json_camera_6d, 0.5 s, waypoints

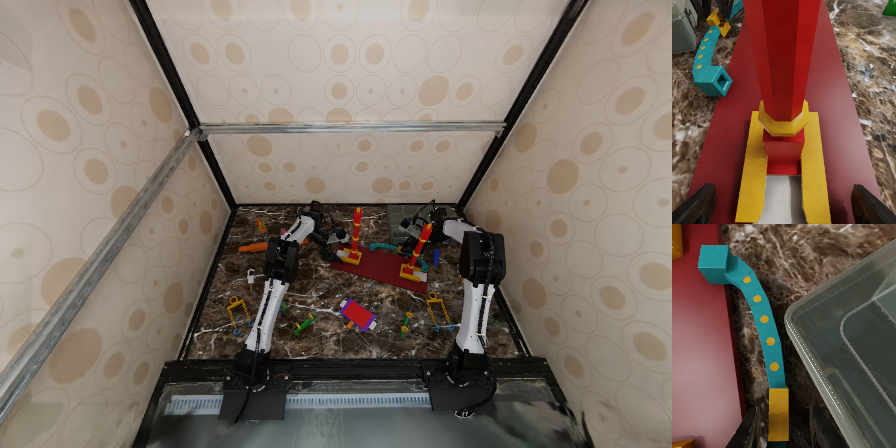R 296 100 1049, -61 37 70, 49 -51 71, 30. L 31 120 1031, 81 53 24, -30 73 -61, 85. Camera 897, 0 -65 -76
{"right": {"position": [0.296, 0.100, 1.049], "rotation": [-0.615, -0.778, -0.127, 0.495, -0.506, 0.706], "gripper": 0.030}, "left": {"position": [0.031, 0.120, 1.031], "rotation": [0.498, -0.426, -0.755, -0.299, 0.733, -0.611], "gripper": 0.085}}

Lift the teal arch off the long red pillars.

{"right": {"position": [0.285, 0.116, 1.061], "rotation": [-0.616, -0.782, -0.099, 0.504, -0.487, 0.713], "gripper": 0.031}, "left": {"position": [0.032, 0.130, 1.042], "rotation": [0.494, -0.424, -0.759, -0.307, 0.732, -0.608], "gripper": 0.086}}
